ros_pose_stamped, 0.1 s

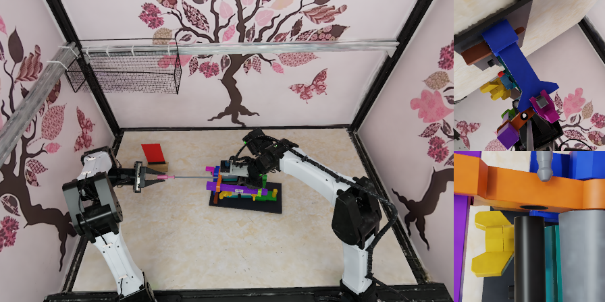R 358 6 138, 13 46 -88, 99 -5 12, 15. L 377 286 152, 20 -91 -36, 84 -3 55, 16. Camera -126 64 894, 64 -1 -77, -3 -100 0
right_pose: {position: {x: 0.3577, y: 0.0065, z: 0.1379}, orientation: {x: -0.691, y: -0.679, z: -0.214, w: 0.123}}
right_gripper: {position: 0.0151}
left_pose: {position: {x: 0.3767, y: 0.2861, z: 0.1520}, orientation: {x: 0.690, y: 0.453, z: -0.200, w: 0.528}}
left_gripper: {position: 0.0155}

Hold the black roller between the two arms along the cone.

right_pose: {position: {x: 0.3570, y: 0.0049, z: 0.1536}, orientation: {x: -0.690, y: -0.675, z: -0.231, w: 0.122}}
right_gripper: {position: 0.0000}
left_pose: {position: {x: 0.3759, y: 0.2901, z: 0.1501}, orientation: {x: 0.700, y: 0.451, z: -0.192, w: 0.519}}
left_gripper: {position: 0.0003}
